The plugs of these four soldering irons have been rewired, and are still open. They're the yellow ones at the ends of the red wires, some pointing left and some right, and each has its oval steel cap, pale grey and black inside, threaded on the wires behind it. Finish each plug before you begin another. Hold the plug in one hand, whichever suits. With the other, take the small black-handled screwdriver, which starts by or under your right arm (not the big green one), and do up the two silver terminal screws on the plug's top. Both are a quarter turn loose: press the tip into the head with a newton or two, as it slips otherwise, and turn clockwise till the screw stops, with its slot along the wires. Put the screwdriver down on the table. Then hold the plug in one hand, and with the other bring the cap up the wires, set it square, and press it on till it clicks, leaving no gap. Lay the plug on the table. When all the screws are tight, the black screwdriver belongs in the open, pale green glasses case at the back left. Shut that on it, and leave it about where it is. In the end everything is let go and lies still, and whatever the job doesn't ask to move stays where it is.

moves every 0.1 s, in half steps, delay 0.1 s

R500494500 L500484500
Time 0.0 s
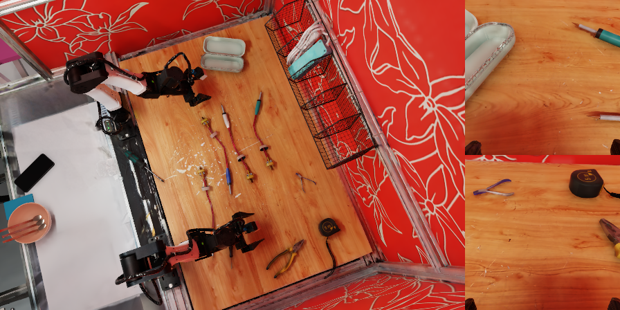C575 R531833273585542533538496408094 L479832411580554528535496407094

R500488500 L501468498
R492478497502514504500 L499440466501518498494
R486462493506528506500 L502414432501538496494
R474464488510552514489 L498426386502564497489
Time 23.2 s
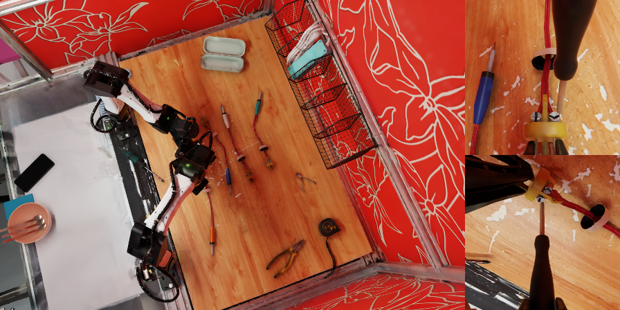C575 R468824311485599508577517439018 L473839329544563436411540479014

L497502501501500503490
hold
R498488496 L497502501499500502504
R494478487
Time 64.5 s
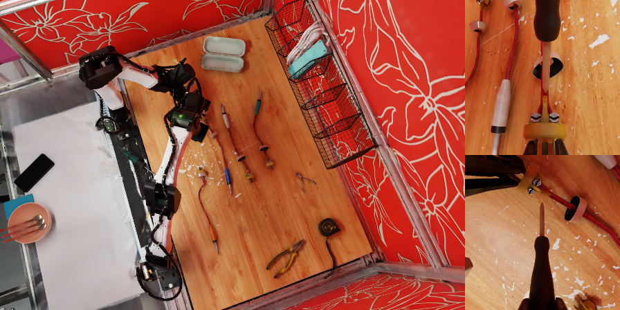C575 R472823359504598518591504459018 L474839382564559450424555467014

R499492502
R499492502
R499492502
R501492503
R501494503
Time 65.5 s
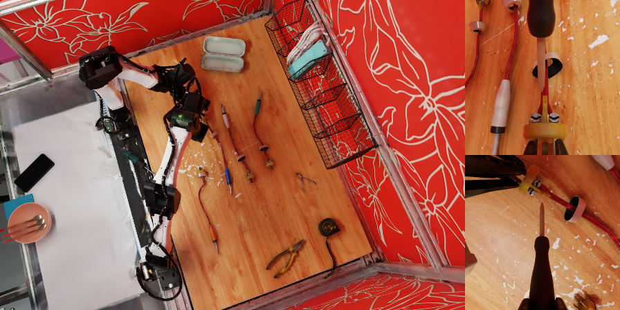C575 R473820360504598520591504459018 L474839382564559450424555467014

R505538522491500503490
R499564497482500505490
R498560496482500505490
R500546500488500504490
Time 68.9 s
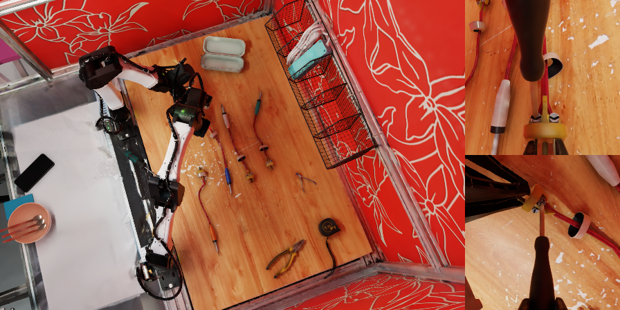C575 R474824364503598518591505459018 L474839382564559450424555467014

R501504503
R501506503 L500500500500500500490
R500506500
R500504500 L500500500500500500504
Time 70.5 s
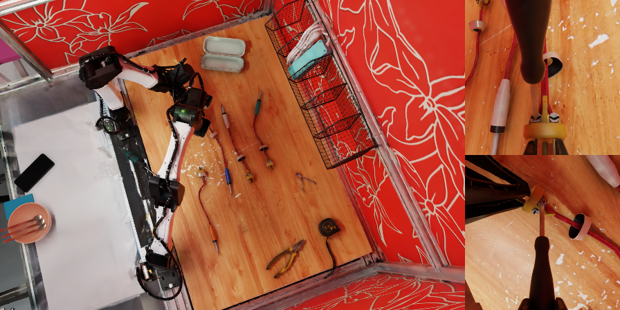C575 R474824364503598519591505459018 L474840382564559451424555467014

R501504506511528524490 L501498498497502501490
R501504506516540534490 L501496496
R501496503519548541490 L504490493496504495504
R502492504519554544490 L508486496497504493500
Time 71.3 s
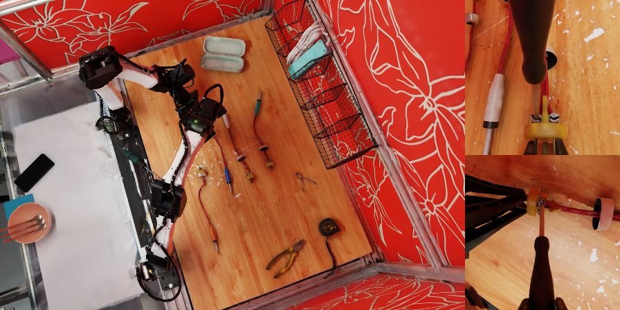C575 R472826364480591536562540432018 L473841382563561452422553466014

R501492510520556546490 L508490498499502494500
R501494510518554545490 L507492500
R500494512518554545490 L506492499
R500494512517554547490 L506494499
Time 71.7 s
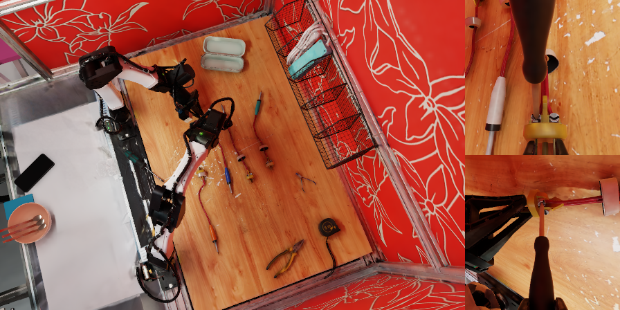C575 R472826364472580553527559424018 L473840382563560451423554466014

R498494513519554548490 L504494501499502497490
R500494512519554548490 L504494501
R500494512519554548490 L503496499499502497504
R501494513517554550490 L503496499
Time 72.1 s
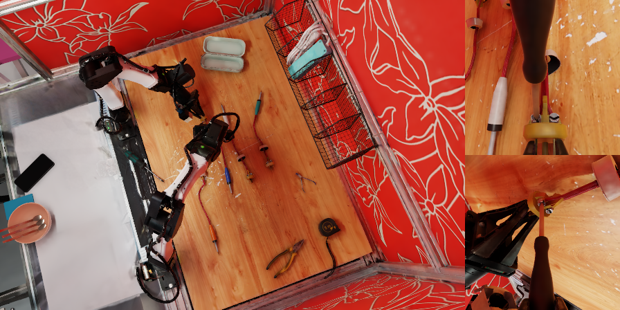C575 R472825364471567568492569428018 L474840382564560451423554466014

R501496513516554549490
R503496514517554550490
R502496511515548543490 L501498498500502500490
R502494511512540537490
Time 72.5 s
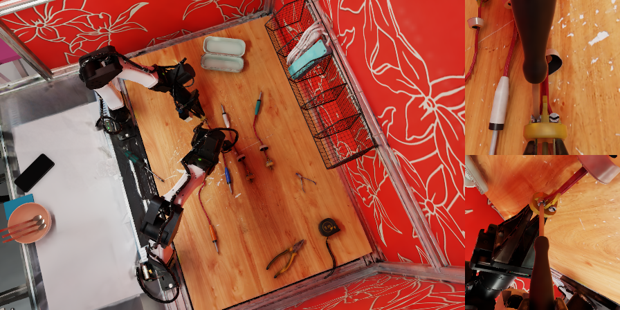C575 R471825365476555580460570441018 L474840382564559451423554466014

R499486504507532529490 L501498496498502499504
R493482496506526523490 L498500496
R487476487502518516490 L494502494
R485472483499510509490 L495506497501500503490
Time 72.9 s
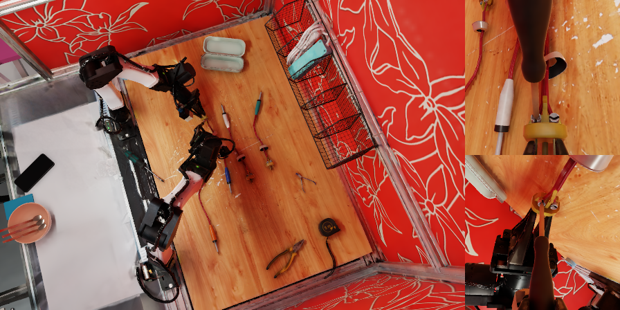C575 R471823364481548586444566450018 L474838382564557448424556467014

R483470482499506504490 L496510502504496505490
R481468478 L496514507506494506504
R482472481 L494518513507492507500
R484472487 L495518518506490509500
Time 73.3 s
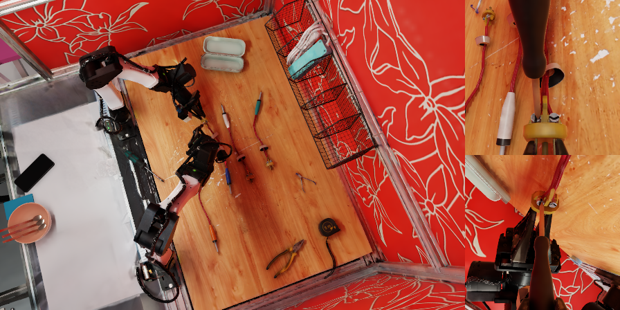C575 R471821362483549586441565451018 L475837380564554445424557468014

R488474492496488488490 L493520517508490510490
R488474492493476478490 L493520517508492510490
R487468491489456459490 L494518513506492509504
R486458493488438446490 L493514510504494508500
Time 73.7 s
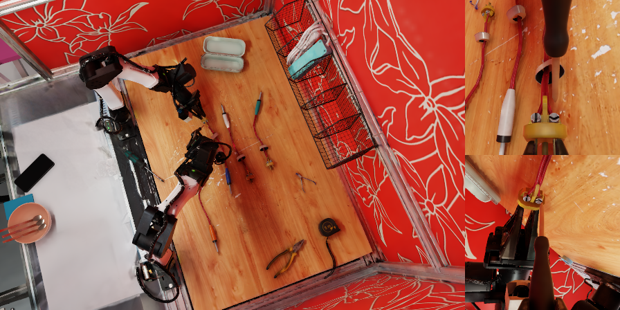C575 R469821360480555581449565444018 L475838381564557448424556468014

R480472487481428437490 L495510504501496506500
R474500478474422435490 L494506501499498504490
R474530471465422434490 L496504499
R474542471463422433490 L497502498499500502504
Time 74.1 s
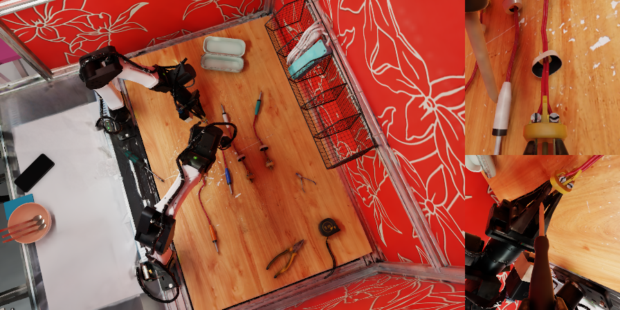C575 R470815361474567570491570429018 L474839381563559450423555468014

R478540476463420433490
R485534478464420431490
R494528480465420429490 L498500499498500499490
R500526478465420429490
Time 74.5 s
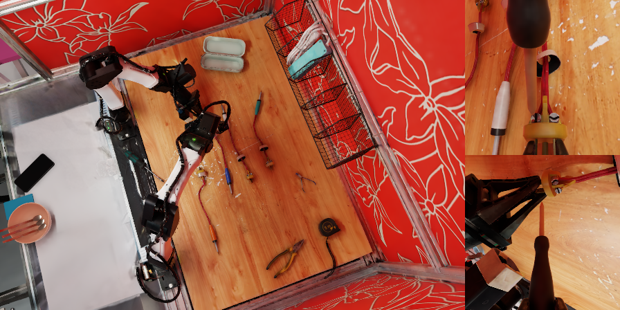C575 R468819361476584549539555426018 L474839381563559450423555468014

R501524477464422428490 L498500499498500499504
R504524479462422430490
R507524478465428434490
R509522479466434439490 L503496499499500497490
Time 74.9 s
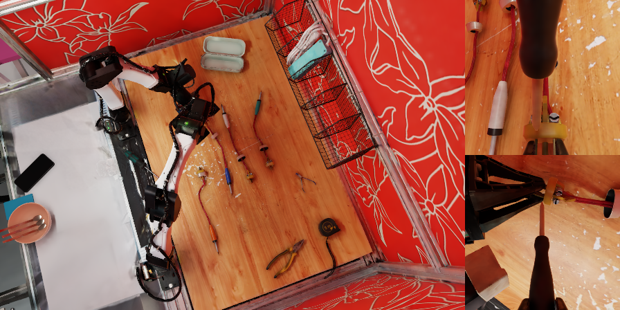C575 R468821363490594532578527443018 L474840381563559450423554467014

R512518479474454456490 L503496499
R514512483480472472490 L503496499499500497504
R514508486487484484490
R510504492491490489490
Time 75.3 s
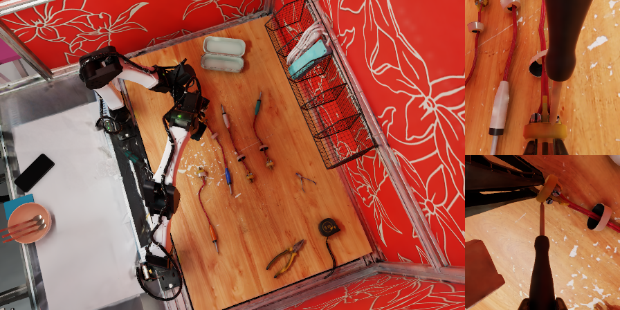C575 R470824362501597522590509457018 L474840381564559450423555467014

R507500493493494493490 L500498500500502500490
R504498493494496494490
R503498492495496497490 L498500499500502500504
R502498494495496497490
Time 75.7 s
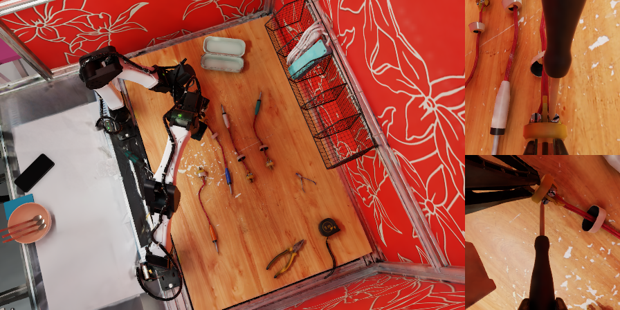C575 R470824362502598522590508458018 L474839381564558450423555467014

R502498494495496497490
R502498494 L498500499500502500490
R502500494
R501502496 L500500500500500500504
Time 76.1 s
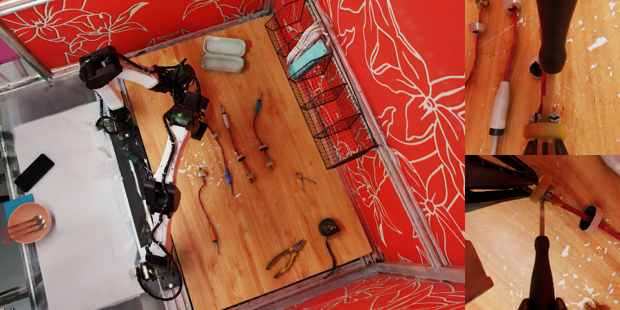C575 R471824361502598520591506459018 L474839381564558449423555467014

hold
hold
L502498501500500500490
hold
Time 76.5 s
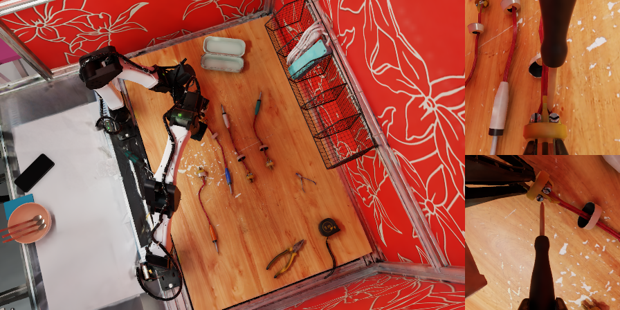C575 R471824361503598519591505459018 L474840381563558449423555467014

L502498501500500500504
hold
hold
R498504503499500502490 L503498499501500498490
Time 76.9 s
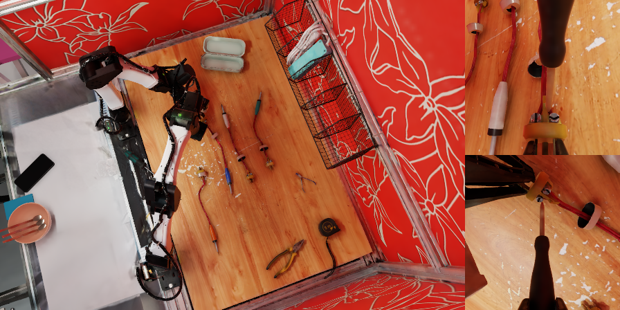C575 R471824361503598519591505459018 L474840381563559449423554467014

R496508507496500502490
R497510505 L503498502501500498504
R494510501
R493506496
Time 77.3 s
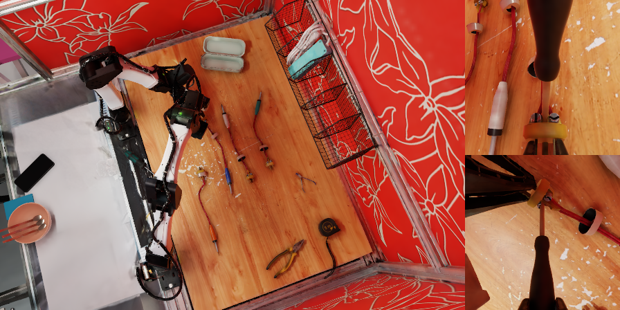C575 R471825362503598519591505459018 L474840381563559449423554467014

R493502496 L503498499500500500490
R493502496
R493502496 L502500501500500500504
R493502496
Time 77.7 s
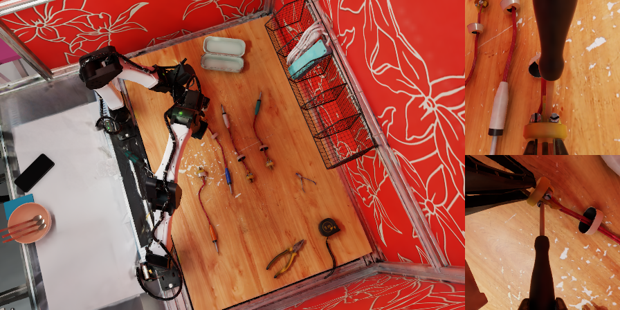C575 R471825362503598519591505459018 L474839381563559449423555467014

R495502497
R495502497 L502498501500500500490
R495502497
R495502497 L502500501501500498504
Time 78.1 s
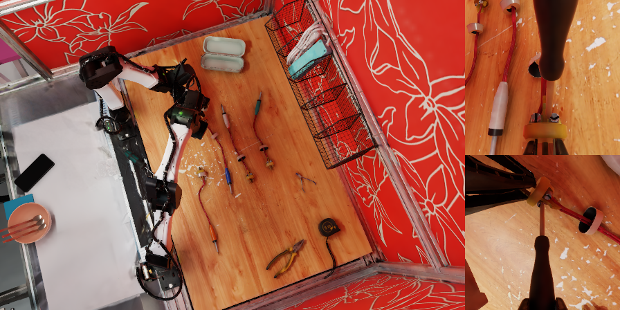C575 R471825362503598518591505459018 L474839381563559449423554467014

R495502497
R497502498
L502500501501500498490
hold
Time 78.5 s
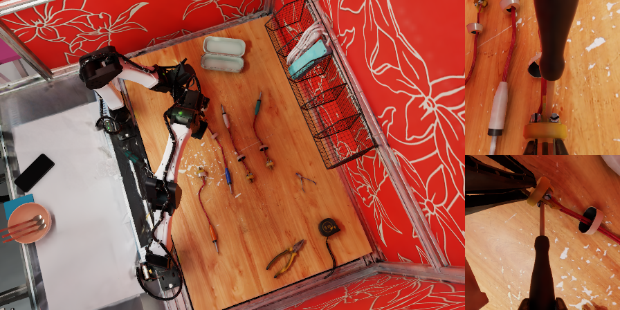C575 R471825362503598518591505459018 L474839381563559449423554467014

R497504498 L502500501501500498504
R494504494501500503490
R494504494
R494504491 L503498499500500500490
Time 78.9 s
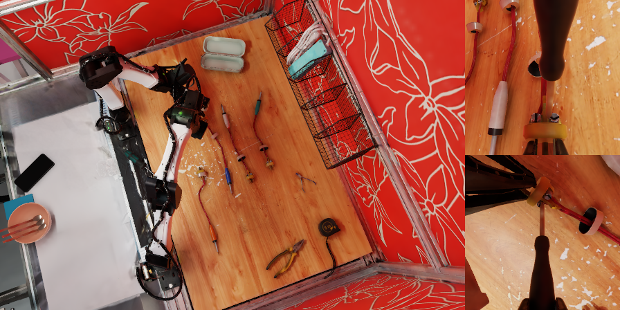C575 R471825363503598519591505460018 L474840382563560450423554467014

R494500491 L502496497
R494500491 L501496496497502498504
R494500491 L501496496
R494500491 L501496496
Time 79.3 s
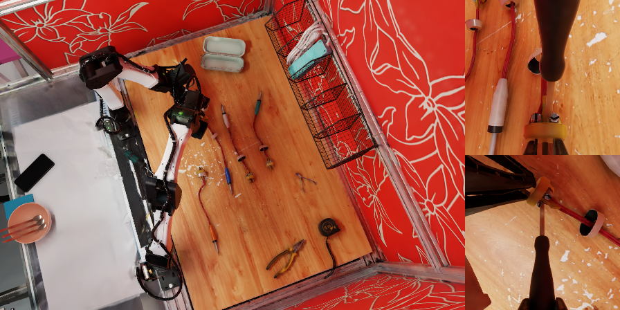C575 R471825363503598519591505460018 L474840382563560451423554467014

R494500491 L501496496497502498490
R494500491 L501496496
R494500491 L501496496498502499504
R494500494 L502496497
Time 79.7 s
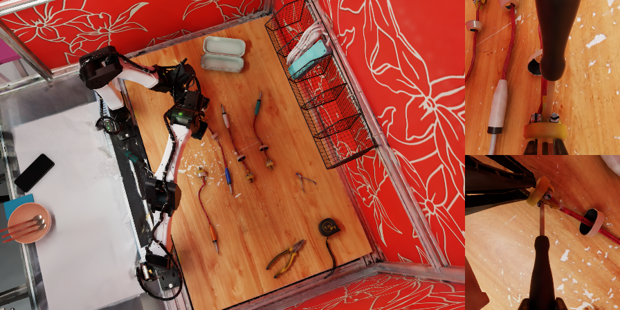C575 R471825362503598520591505459018 L474840382563559450423554467014

R496502495
R496500495 L503498499500500500490
R496502495
R496502495 L503498499500500500504
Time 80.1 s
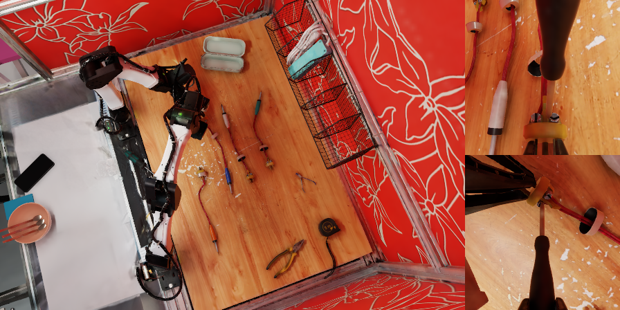C575 R471825362503598520591505459018 L474840381563559450423554467014

R496500495
R496500495
hold
R513492516507500493490 L489514502500496507490
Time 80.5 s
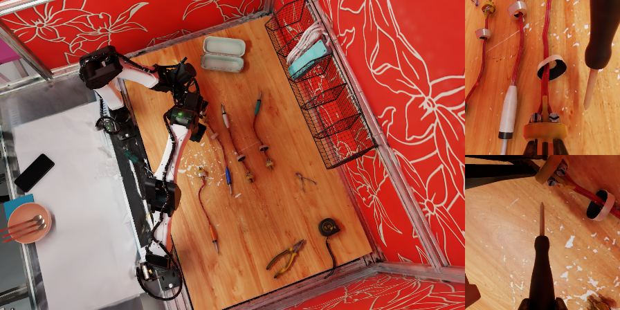C575 R468826358498599514591508460018 L476837381565556448425558468014

R519492522511502491490 L484520502501496510490
R519492522511502491490 L484520502501496510504
R517492521510502492490 L484520502501496510500
R516494513507502493490 L484520502501496510500
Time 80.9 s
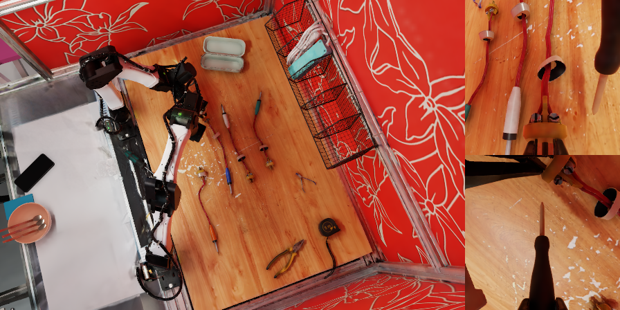C575 R469826360499599516591508460018 L476837381565556448425558468014

R512494508503500495490 L487516501502496508490
R509494504 L492510502501498506490
R504496501 L496504502502498501504
R502496501
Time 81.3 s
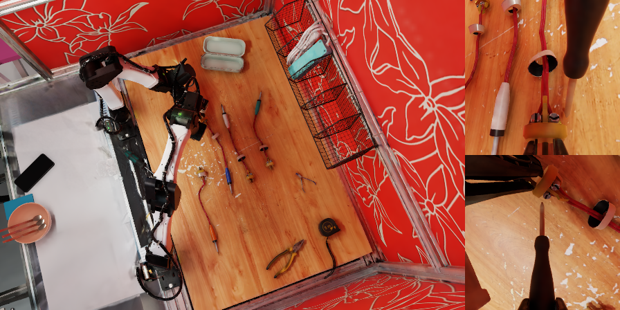C575 R470826361501598518591507460018 L474839381563558449423555467014

hold
L504496501501500498490
L504494501
L504494501501500498504
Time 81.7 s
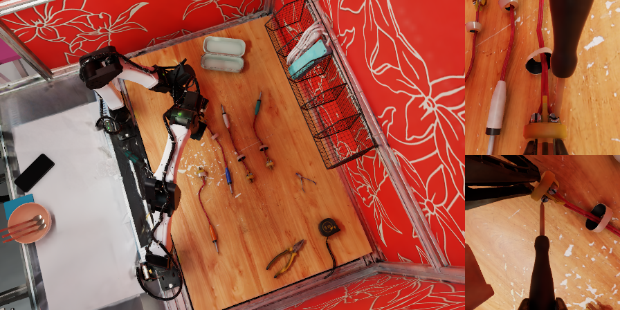C575 R470825362501598519591507460018 L473840381563559450423554467014

L504494501
L504494501
L503496502499500497490
L503496502
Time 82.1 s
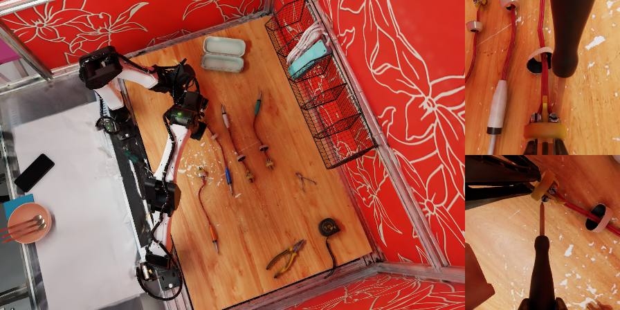C575 R470825362501598518591507460018 L473840381563559450423554467014

L504496501501500498504
L503496499
L504496501
R502502501500502500490 L503496502501500498490
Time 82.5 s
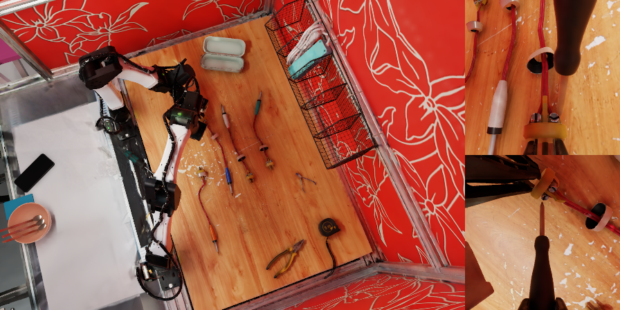C575 R470825361501598518591506460018 L473840381563559450423554467014

R505500503499502497490 L503498502
R505500503 L503498502501500498504
R505504503 L504498501
R504508501 L503498499
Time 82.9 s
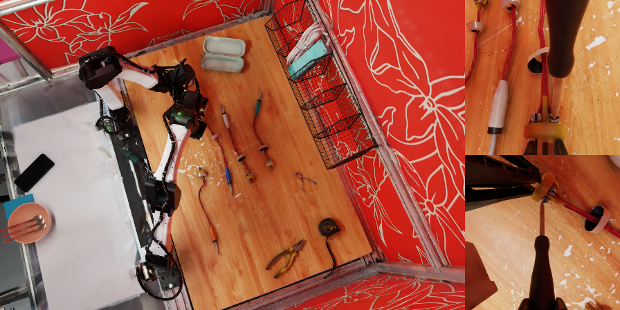C575 R470824362502598519592506460018 L474840381563559450423554467014

R503512499 L502498501500500500490
R503510499
R503508499 L500500500500500500504
R503508499
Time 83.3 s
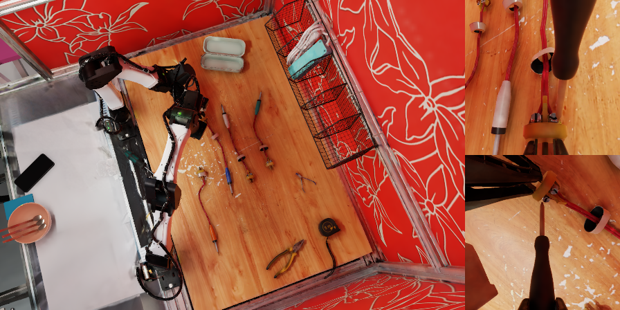C575 R470824362502598519591506460018 L474839382564559450424555467014

R503508499
R501508498 L497502501499500502490
R501504498
L498502499499500502504
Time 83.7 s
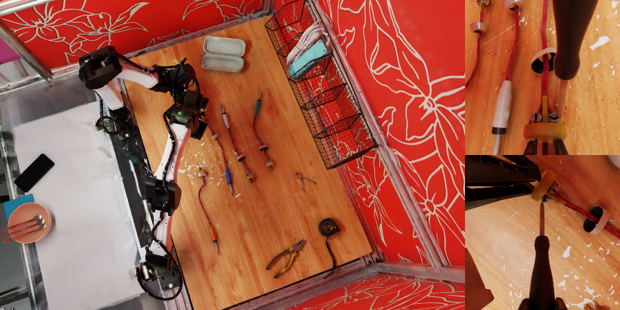C575 R470825362502598518591505460018 L474839382564559450424555467014

L497502498
L498502499
L498502499499500502490
hold
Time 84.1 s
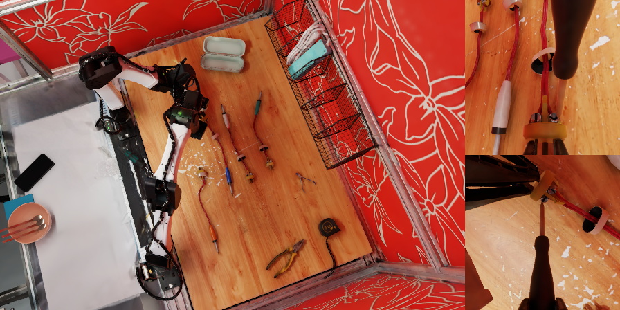C575 R471825362502598518591505460018 L474839382564559450423555467014

R503506502 L498502499500502500504
R506510506499500497490
R506510506
R503506507 L499500497500502500490
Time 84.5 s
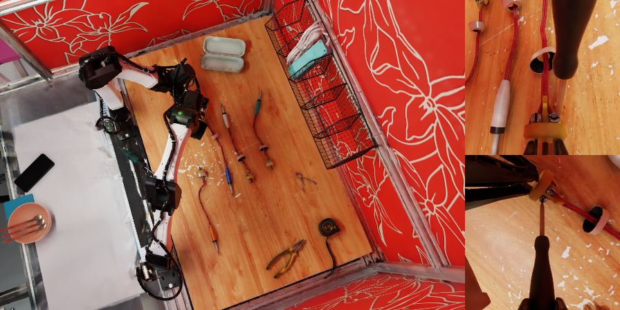C575 R471826362502598517591505460018 L474839382563559450423555467014

R506504506
R506504506 L501498498498502499504
R506504506 L501498498
R506504506
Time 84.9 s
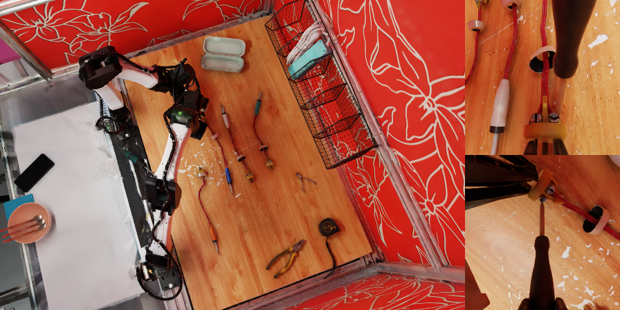C575 R471826362502598517591505460018 L474839382563559450423555467014

R504504505 L501500496498502499490
R504504505
R504504505 L501498498498502499504
R506502506
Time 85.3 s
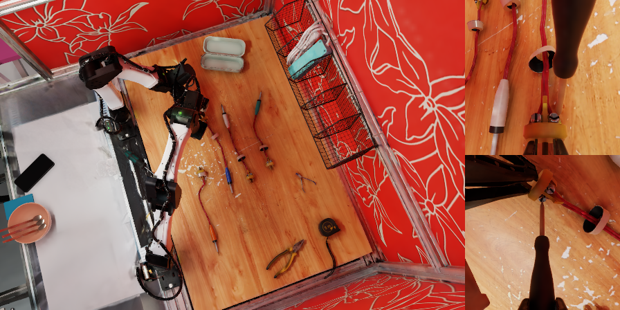C575 R471826362502598517591505460018 L474840382563560450423555467014

R504502505
R504500505 L501498496498502499490
R502500504 L499498494
L498498496498500499504
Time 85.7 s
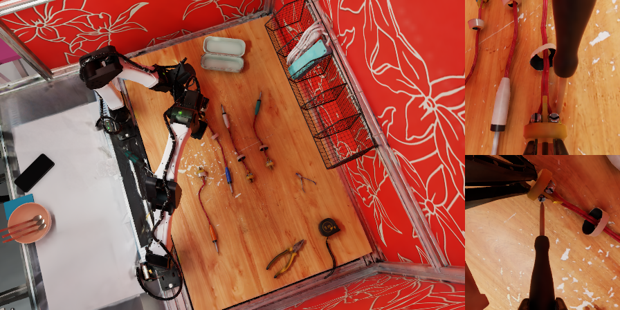C575 R471826362503598517591504460018 L474840382564559451423555467014

L499498497
L498498496
L498498496498500499490
L498498496
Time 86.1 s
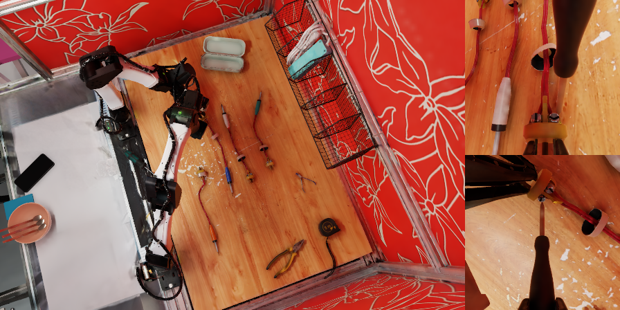C575 R471826363504598517592504460018 L474840382564559451423555467014

L498500496497500501504
L496500495
L496500495
R496494495 L496500495497500501490
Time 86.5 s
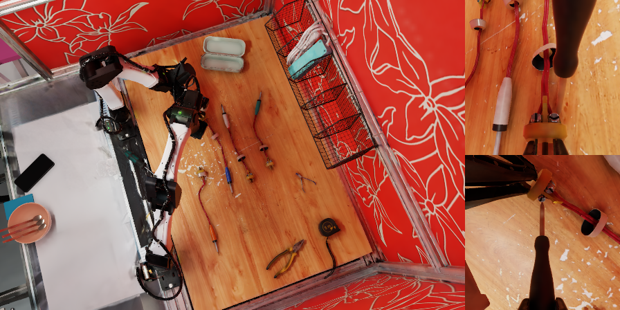C575 R471826363504598517592503460018 L474839383564559451424556467014

R493488488 L496500495
R493488488 L498500496497502501504
R495488489 L498498496
R497486491 L501496498
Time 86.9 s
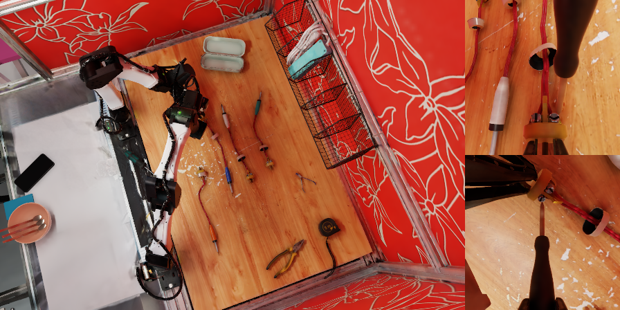C575 R470827362504598517592503460018 L474840382564559451423555466014

R498486492 L501496498498502499490
R498486492 L501496498
R498484492 L501496498498502499504
R498482492
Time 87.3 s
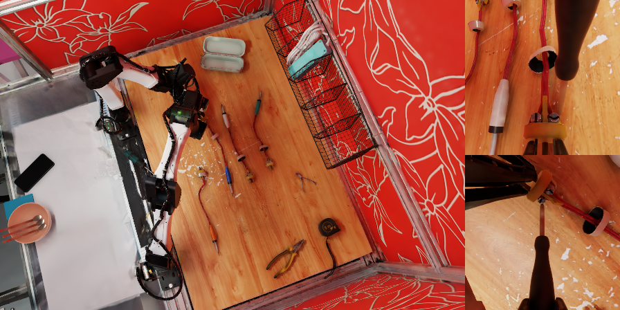C575 R471827362504599516592503460018 L474839381563558448423555466014

R497476493 L504504512508496503500
R497474493 L505508515509494504490
R497474493 L505508515511494502490
R496478495 L503510514511494502504
